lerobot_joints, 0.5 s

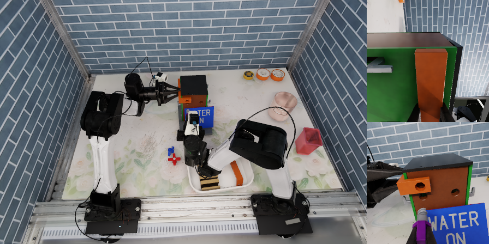R joints 65 117 45 71 63 7, 315 15 147, 100 4 -1, 4 -99 -12, 8. L joints -10 126 70 58 77 -92, 438 58 174, 4 -100 0, -1 0 100, 23. Camera -179 35 836, 57 0 -82, -3 -100 -2
{"right_j1.pos": 65.4, "right_j2.pos": 117.0, "right_j3.pos": 45.5, "right_j4.pos": 71.4, "right_j5.pos": 62.8, "right_j6.pos": 7.2, "right_grip.pos": 9, "left_j1.pos": -9.9, "left_j2.pos": 126.3, "left_j3.pos": 70.4, "left_j4.pos": 58.2, "left_j5.pos": 77.1, "left_j6.pos": -91.7, "left_grip.pos": 25}

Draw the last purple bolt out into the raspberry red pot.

{"right_j1.pos": 61.5, "right_j2.pos": 103.4, "right_j3.pos": 31.1, "right_j4.pos": 61.3, "right_j5.pos": 60.7, "right_j6.pos": 7.6, "right_grip.pos": 0, "left_j1.pos": -5.6, "left_j2.pos": 114.7, "left_j3.pos": 61.9, "left_j4.pos": 33.7, "left_j5.pos": 80.9, "left_j6.pos": -80.0, "left_grip.pos": 0}
